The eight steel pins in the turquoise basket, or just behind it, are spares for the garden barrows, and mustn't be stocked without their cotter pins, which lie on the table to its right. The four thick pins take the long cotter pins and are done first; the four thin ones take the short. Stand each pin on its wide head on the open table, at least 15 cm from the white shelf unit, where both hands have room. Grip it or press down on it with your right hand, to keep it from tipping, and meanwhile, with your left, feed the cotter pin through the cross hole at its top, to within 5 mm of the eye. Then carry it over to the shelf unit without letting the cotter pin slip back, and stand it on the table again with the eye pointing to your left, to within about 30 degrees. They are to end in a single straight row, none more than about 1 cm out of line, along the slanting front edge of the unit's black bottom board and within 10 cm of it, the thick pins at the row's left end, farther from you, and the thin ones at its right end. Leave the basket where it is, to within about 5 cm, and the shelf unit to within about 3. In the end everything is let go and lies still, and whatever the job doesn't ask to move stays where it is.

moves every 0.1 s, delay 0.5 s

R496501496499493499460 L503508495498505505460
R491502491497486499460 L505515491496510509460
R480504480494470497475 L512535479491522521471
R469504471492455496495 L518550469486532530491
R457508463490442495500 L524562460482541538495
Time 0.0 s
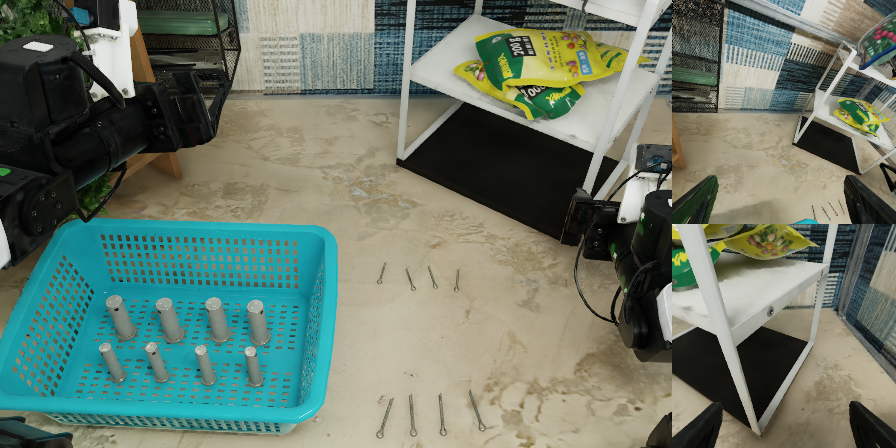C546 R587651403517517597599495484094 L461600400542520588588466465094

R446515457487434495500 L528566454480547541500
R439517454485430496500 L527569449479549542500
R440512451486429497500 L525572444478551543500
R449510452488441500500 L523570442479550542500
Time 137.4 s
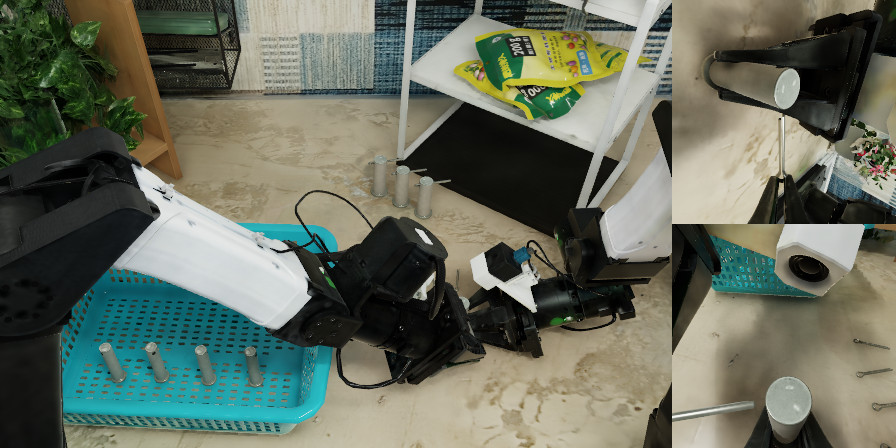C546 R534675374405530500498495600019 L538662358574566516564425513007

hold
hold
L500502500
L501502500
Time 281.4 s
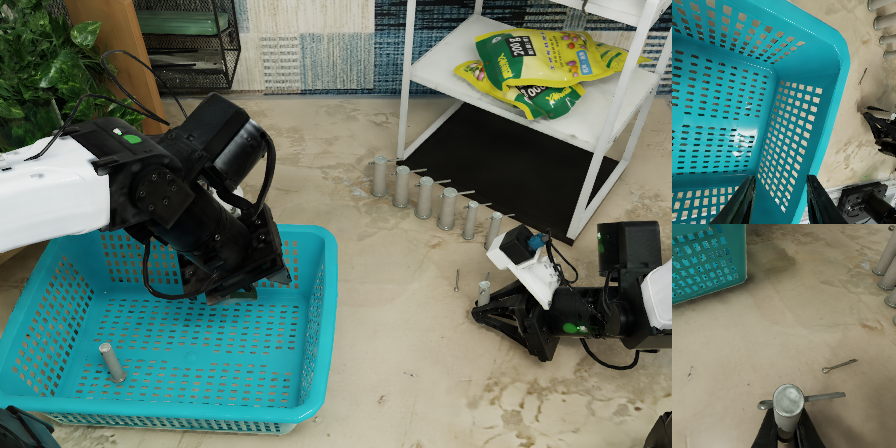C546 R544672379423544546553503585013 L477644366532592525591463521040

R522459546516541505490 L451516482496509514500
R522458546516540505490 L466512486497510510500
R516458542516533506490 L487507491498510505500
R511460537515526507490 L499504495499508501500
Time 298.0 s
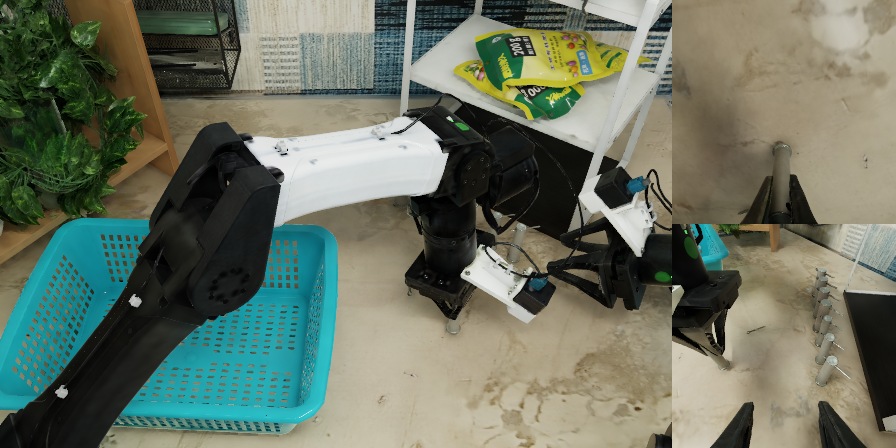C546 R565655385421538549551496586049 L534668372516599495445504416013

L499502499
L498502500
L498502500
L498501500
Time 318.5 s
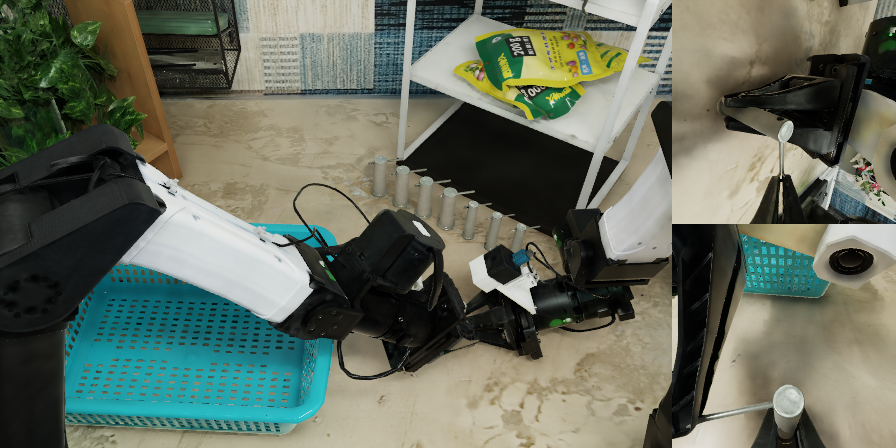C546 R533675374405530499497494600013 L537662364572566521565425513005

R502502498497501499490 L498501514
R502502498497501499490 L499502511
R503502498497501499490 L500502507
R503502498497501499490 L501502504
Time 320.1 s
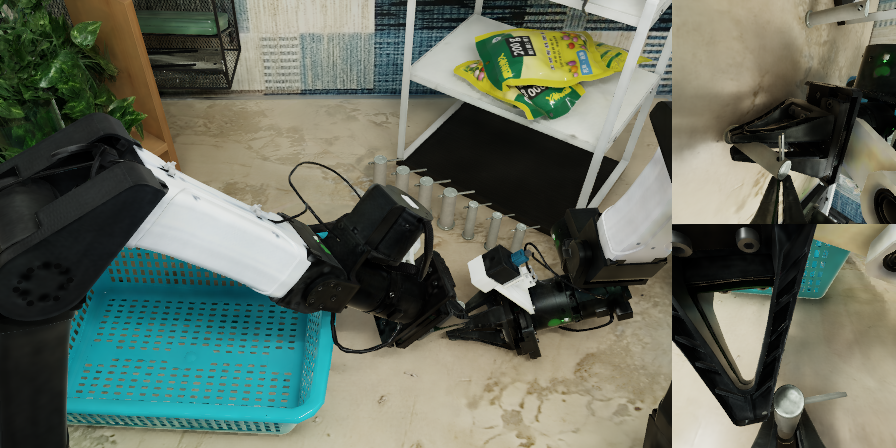C546 R533675374405530499497494600013 L535662370572567521566426511005

R501502497 L500503492
R501499497 L500504491
R501497497 L500504491
R501495497 L498502491
R501494497 L495500490
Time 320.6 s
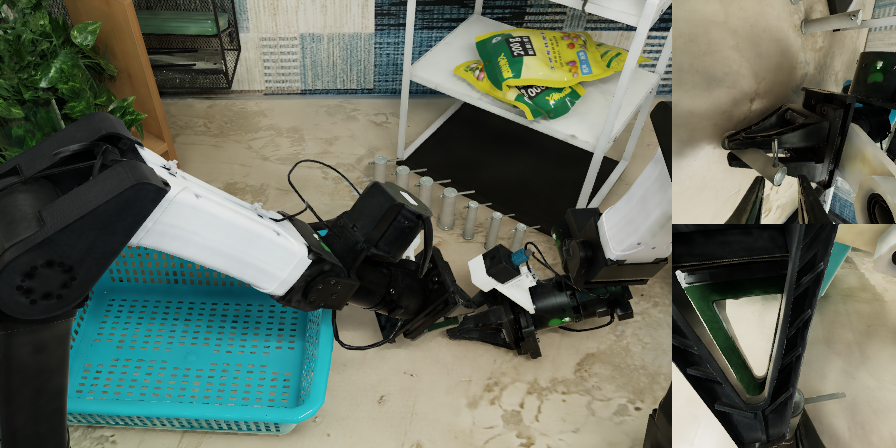C546 R533675374405530499497494600013 L536662372572566522565425511027

R501494497 L492496485
R501494497 L489492480
R500494497 L483482471
R500494498 L480473462
R500494498 L476463457497502501500
R500493498 L472461457496502503500
R500486499 L472473463494501505500
R500480500 L474487467493501507500
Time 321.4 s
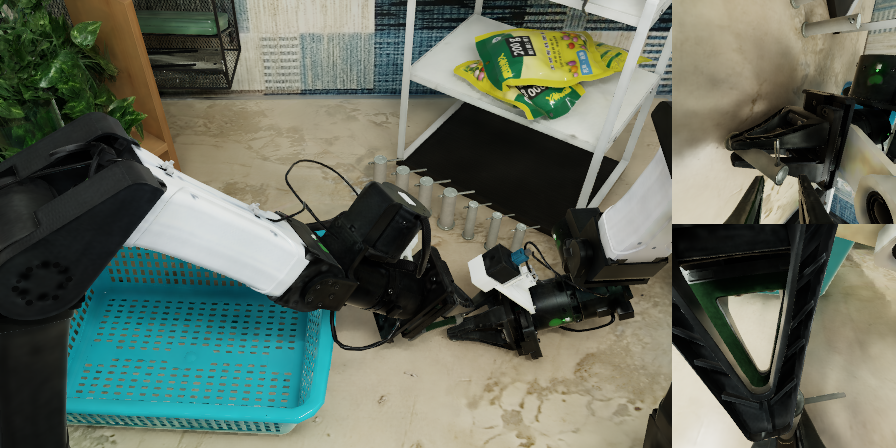C546 R533675374405531499497495600013 L535661372572565524565425511028

R501471504501505503490 L479506472492502508500
R502462510503510505490 L484515476492502508500
R507460518504520507490 L487515479493502507500
R512462528505529508490 L489512480494503505500
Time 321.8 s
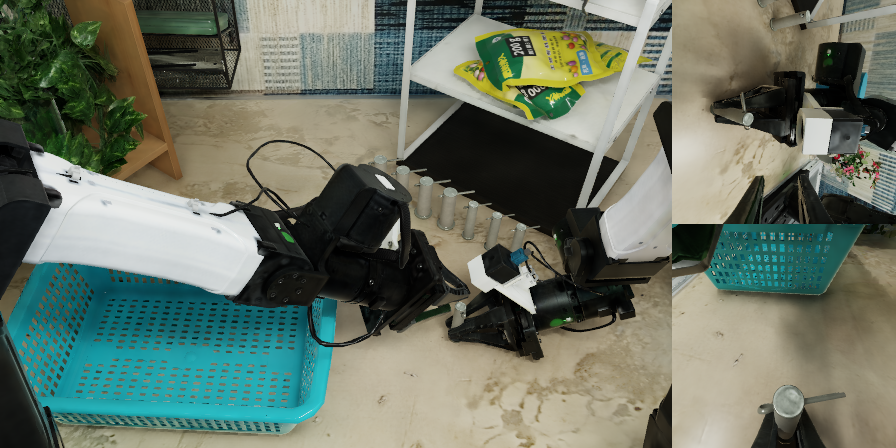C546 R534675373406534499498497600013 L530642364576560527560420508028

R515466535505536508490 L490511480494503505500
R516465542507539508490 L491510481495503504500
R517460547510540507490 L492508483495503503500
R518456550512540507490 L494505489496502502500
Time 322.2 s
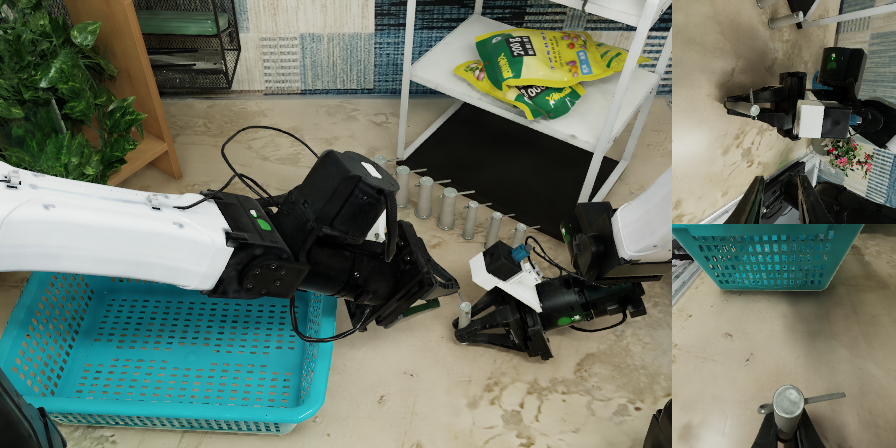C546 R536671371408538503503499600013 L527641362574562526562422510028

R520454549513541507490 L497502494
R520454546513541506490 L500501497
R519454542513540506490
R521454541513541505490
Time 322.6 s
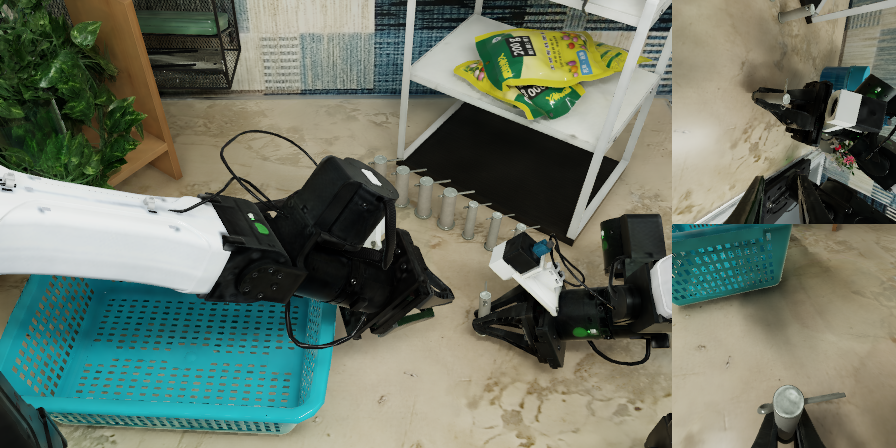C546 R542669372416542534539503592013 L525643360572565524565424511028

R523459540513542505490
R525464538513543505490
R525472537513543505490
R526476538514543505490
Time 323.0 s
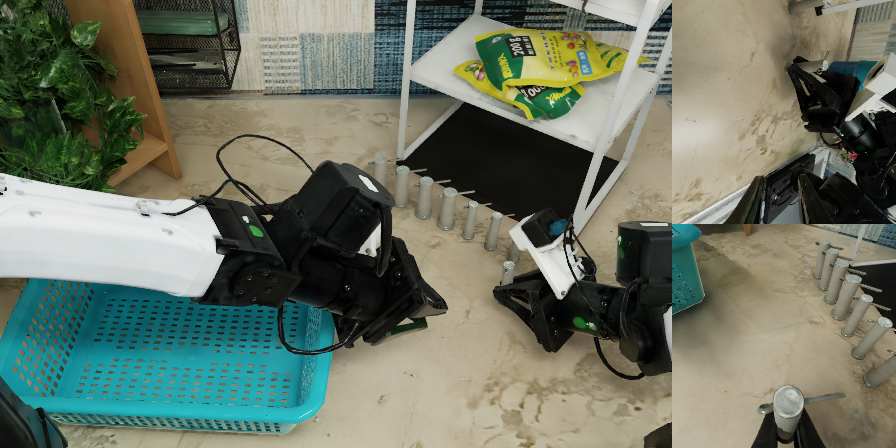C546 R550665380440544567574499568013 L524644358571567522566426512028

R525476538516543506490
R522469541519542507490
R514460540522535508490
R508459536523527510490
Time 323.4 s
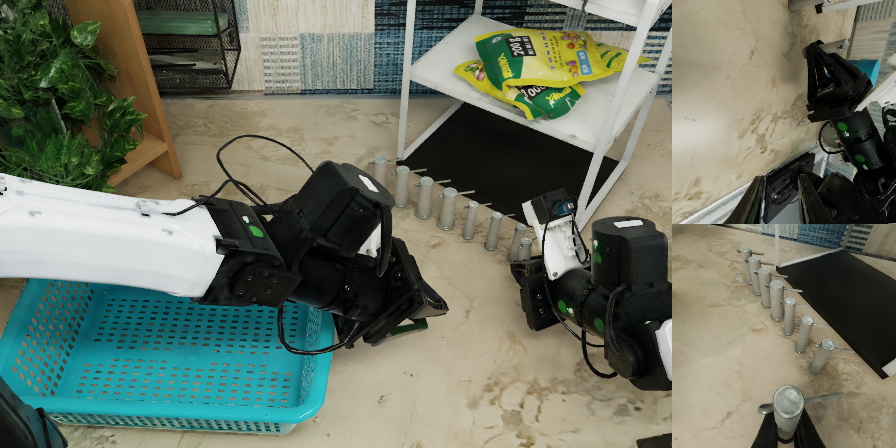C546 R558663386477546586595492529013 L524644358571567521566426512028

R502461528521517510490
R496466523518509510490
R490467521516503510490
R485468521516500511490
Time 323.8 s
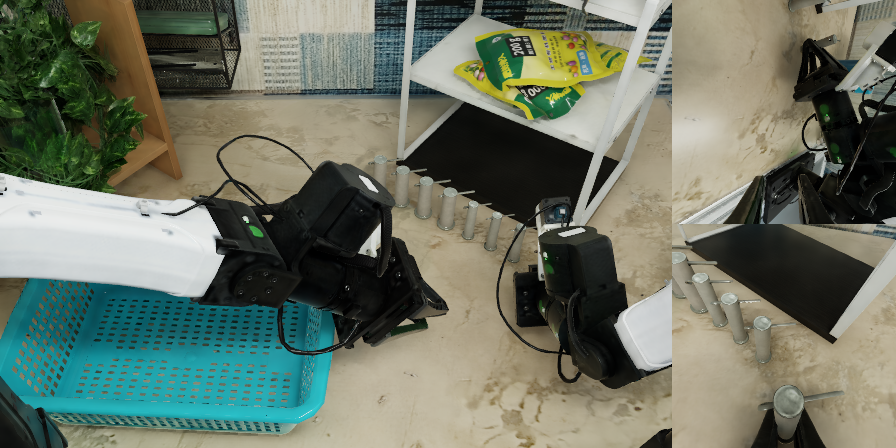C546 R566669390517548586598483491013 L524644358571567521566426512028

R483469521515498511490
R483470520514498510490
R484472518513497509490
R488478513511498507490
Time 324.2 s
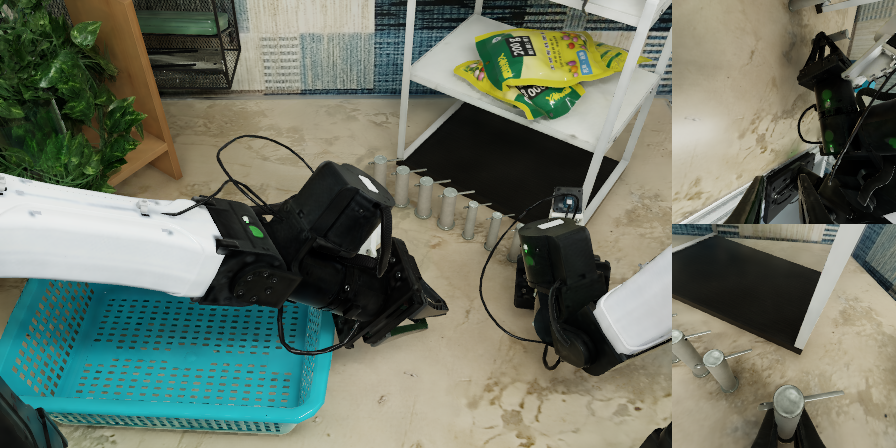C546 R570667392531542585595482474013 L524644358571567521566426512028

R492488509508498506490
R495496506505498504490
R497508505503498502490
R499516504
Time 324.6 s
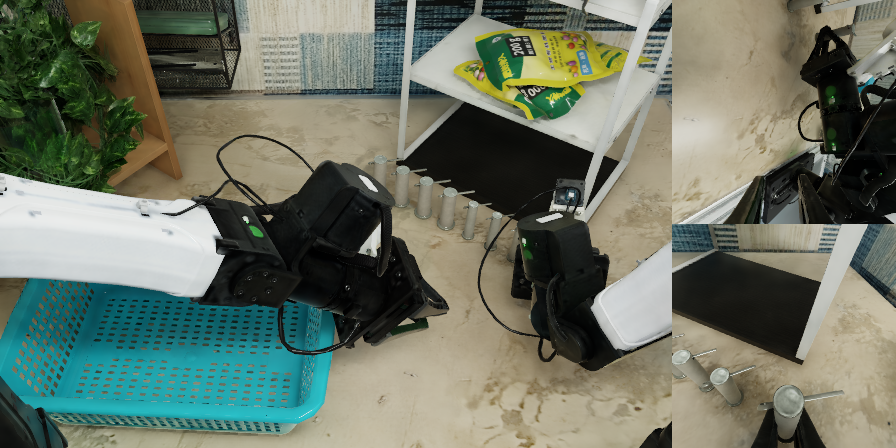C546 R569664394530539587595487473013 L524644358571567521566426512028

R500522503
R502522503
R503519502503500501490
R503516502503500501490
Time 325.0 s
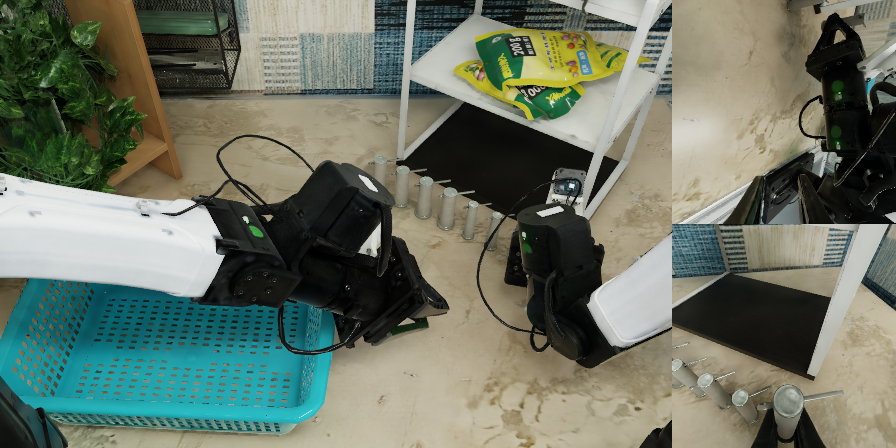C546 R567661397527534590596493474013 L524644358572566521566425512028

R503510501504500501490
R504507500504500501490
R504503500503500501490
R505502499
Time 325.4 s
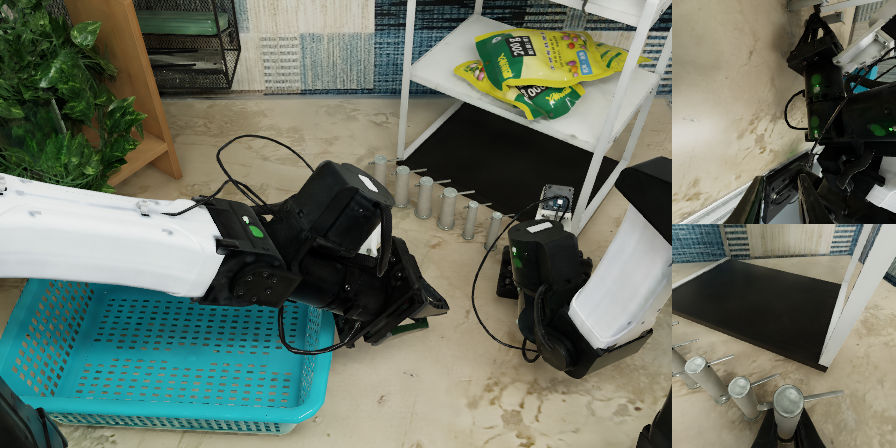C546 R565671399526535590597492475013 L524644358572566521566425512028

R506502498
R506503497
R506503496
R506504496
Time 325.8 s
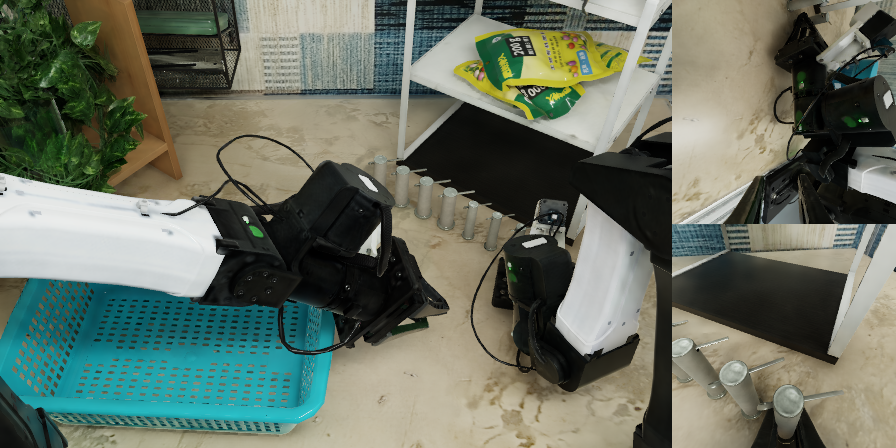C546 R565675399526534591597494475013 L524644358572566521566425512028

R506504496
R505504496
R503502497
R501502498
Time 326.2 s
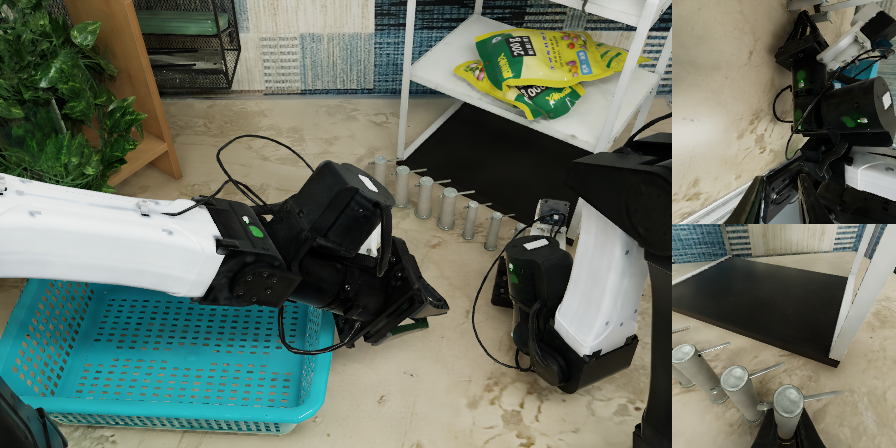C546 R565674400525532591597496475013 L524644358572566521566425512028

R501502499
R501502499
R501502499
R501502499
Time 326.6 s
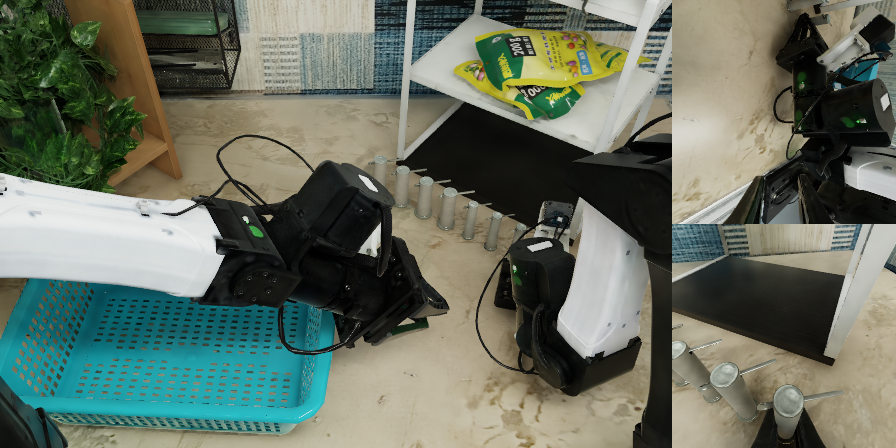C546 R566675399526532591597496474013 L524644358572566521566425512028

R501502499
R501502499
R501502499
R500502499
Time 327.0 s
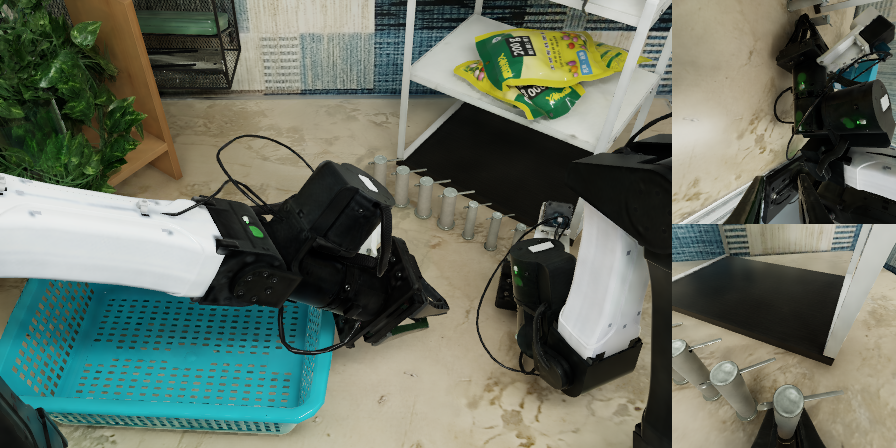C546 R566675399525532591597495475013 L524644358572566521566425512028

R500502499
R500502499
hold
R500502499
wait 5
R501501499499500500520
R501499499499500500520
R501497500500500500516
R499492501
R498489503503500501500
R498488503503500502500
R498484500504501502500
R497482495504501502500
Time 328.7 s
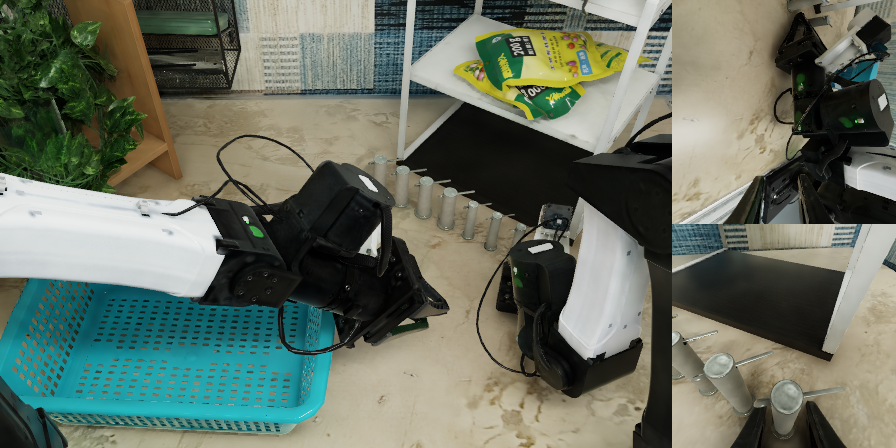C546 R567676398526535590597493475032 L524644358572567521566426512028

R495478486505501502500
R491476479505500503500
R491470476502496503500
R493465478500492503500
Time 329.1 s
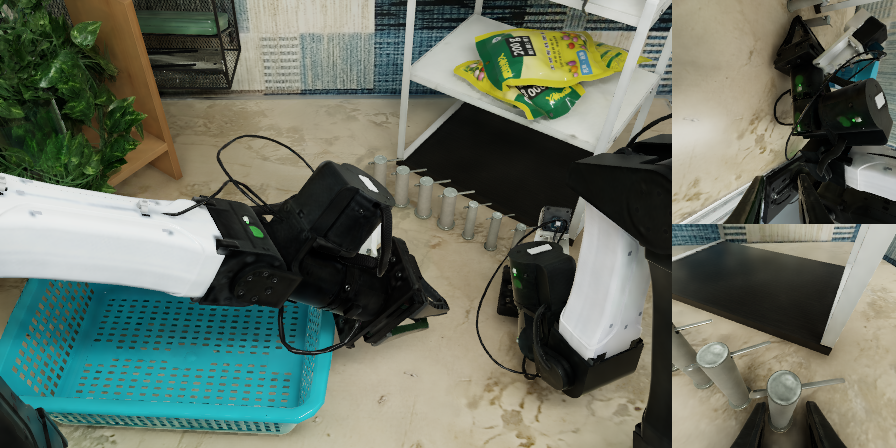C546 R567677397526536589596491475032 L524644358572567521566426512028

R494458483495483503500
R492460485488473502500
R492475487484472499500
R489491488482473496500
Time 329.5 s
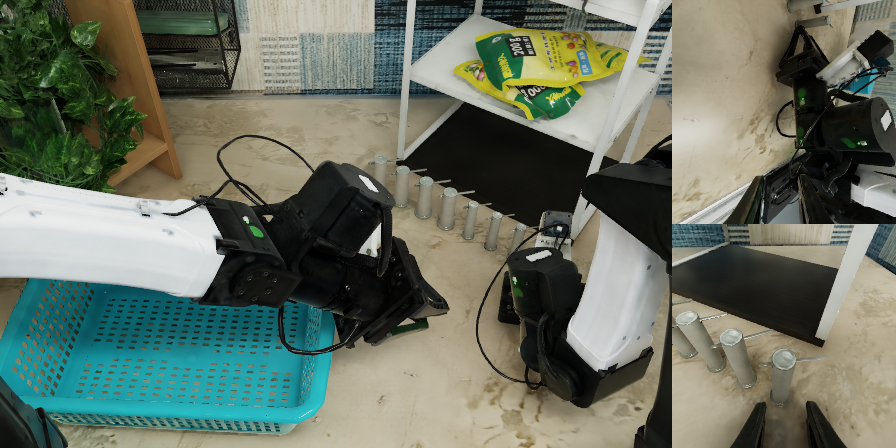C546 R565673392525536590597491477032 L524644358572567521566426512028

R483508489483478495500
R485512490487484497500
R489502495495491499500
R492490501501495501500
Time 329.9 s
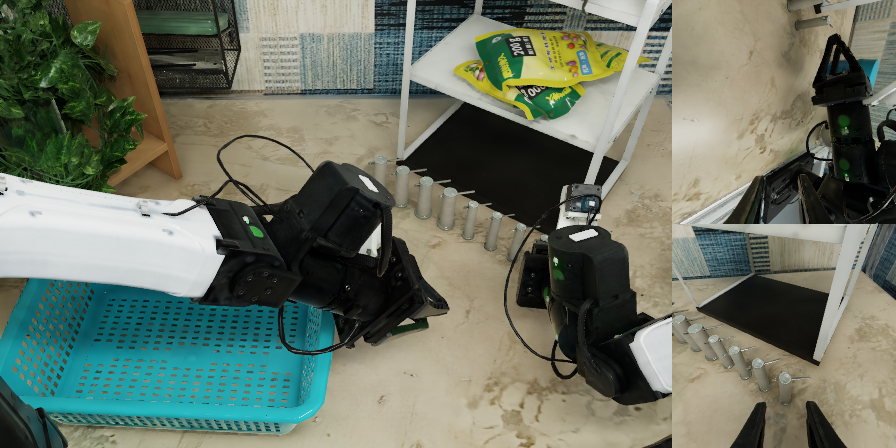C546 R567653388510533594600499490032 L524644358572567521566426512028

R493484505504496502500
R493481507506497503500
R494481507506498503500
R496486506505499502500
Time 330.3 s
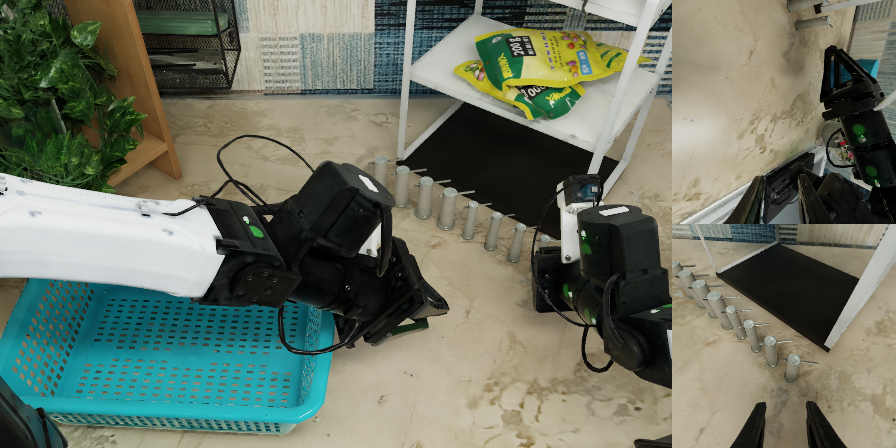C546 R564658384498550587600494506032 L524644358572567521566426512028

R498492504503500501500
R499496502
R500497502
R500497502
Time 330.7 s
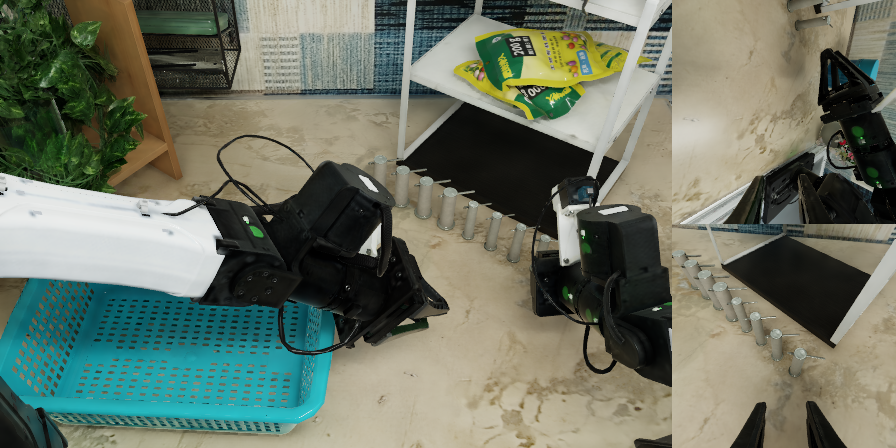C546 R563657384495550587599494509032 L524644358572567521566426512028

R500497502
R499498501
hold
hold
hold
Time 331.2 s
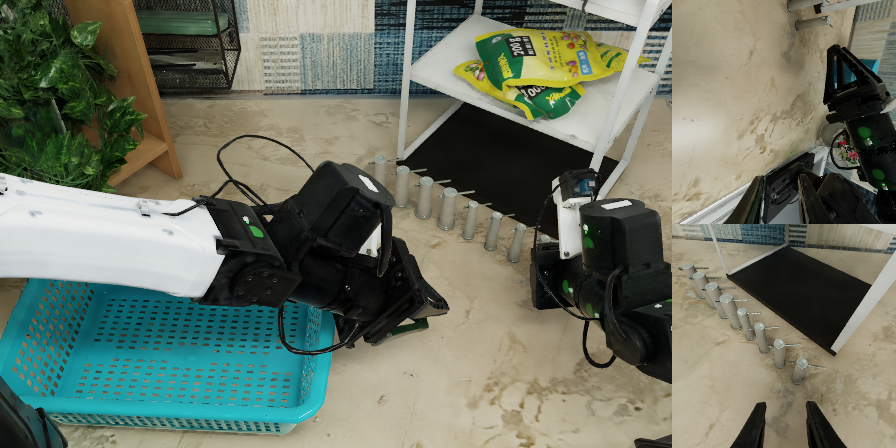C546 R563655385494548587599495510032 L524644358571567521566426512028

hold
hold
hold
hold
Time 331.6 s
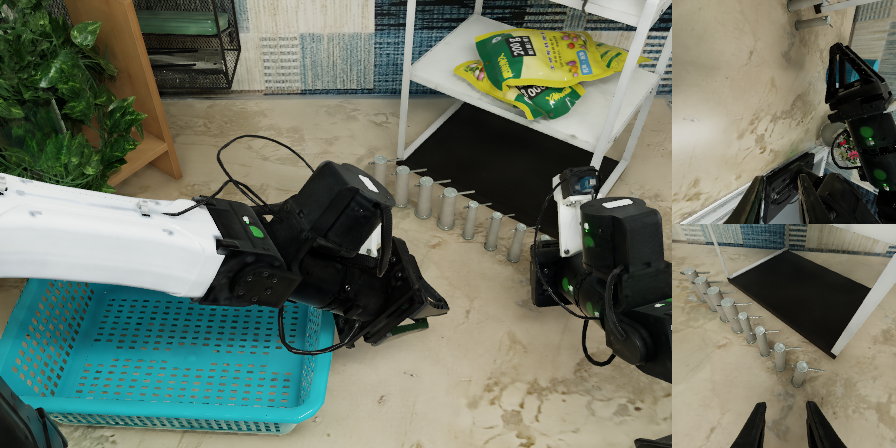C546 R563655385494547588599495510032 L524644358571567521566426512028

hold
hold
hold
hold
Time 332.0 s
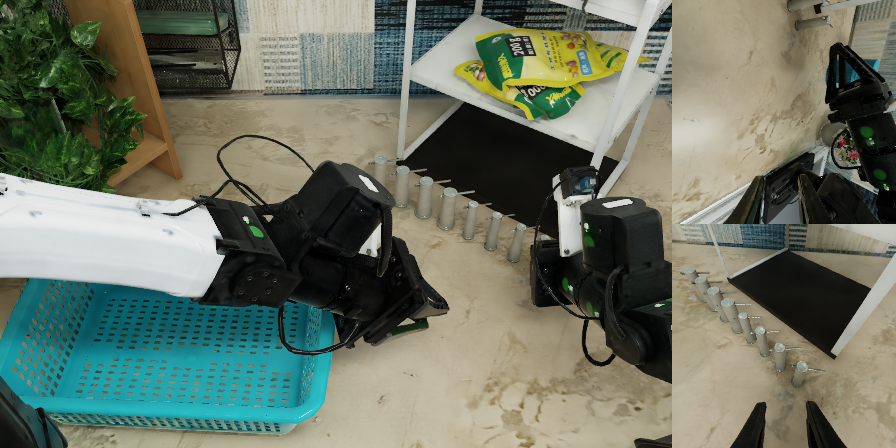C546 R563655385494547588599495510032 L524644358571567521566426512028

hold
hold
hold
hold
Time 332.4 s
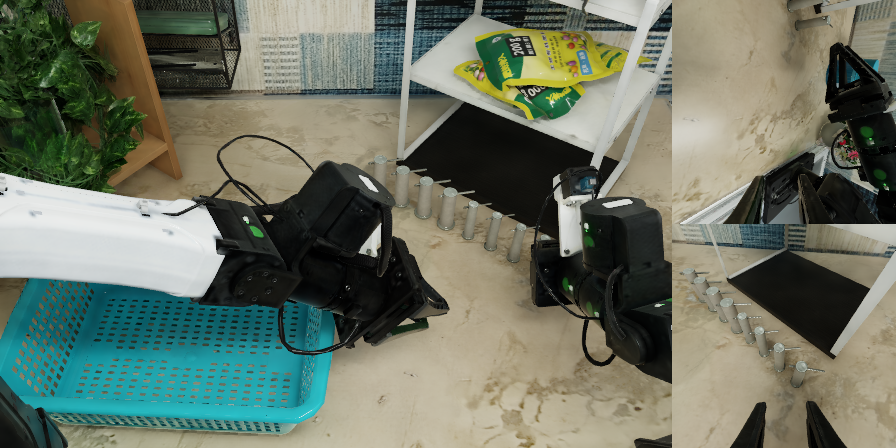C546 R563655385494547588599495509032 L524644358571567521566426512028

done
